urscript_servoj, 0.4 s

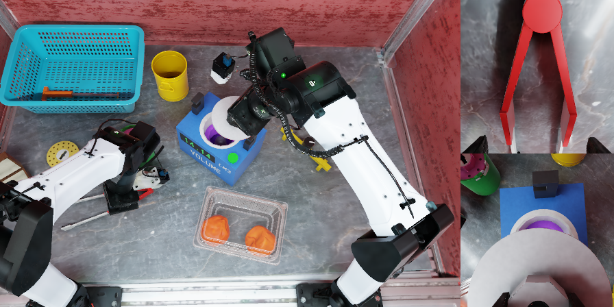R joints 30 105 113 -70 -12 -16, 357 -55 255, 30 39 -87, 77 -64 -2, 36. L joints -26 101 63 -64 -14 43, 242 232 42, -9 31 -95, -94 -33 -2, 67. Camera 13 2 851, 39 -6 -92, -2 -100 6
servoj([0.5304, 1.8309, 1.9699, -1.2162, -0.2034, -0.2812]) # right
rq_move(153) # right
servoj([-0.4529, 1.7632, 1.1061, -1.1249, -0.2372, 0.7442]) # left
rq_move(65) # left

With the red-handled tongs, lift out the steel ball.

servoj([0.4656, 1.5761, 1.8257, -1.2257, -0.2357, -0.3117]) # right
rq_move(181) # right
servoj([-0.4341, 1.8076, 1.0575, -1.0503, -0.2422, 0.7690]) # left
rq_move(63) # left
